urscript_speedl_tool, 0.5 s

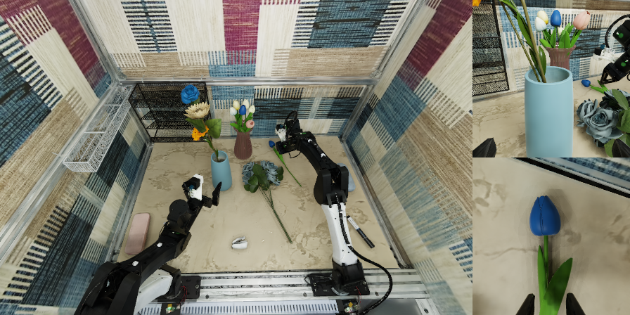R 224 813 703, -19 84 51, 93 -1 35, 26. L -121 668 413, 38 1 93, 93 0 -38, 90. Camera 870, -1 78 62, 100 2 0

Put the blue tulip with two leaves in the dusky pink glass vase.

speedl(in_tool([-0.032, 0.002, 0.078, 0.00, 0.03, 0.00]), a=5) # right
rq_move(182) # right
speedl(in_tool([0.000, 0.000, 0.000, 0.00, 0.00, 0.00]), a=5) # left
rq_move(0) # left
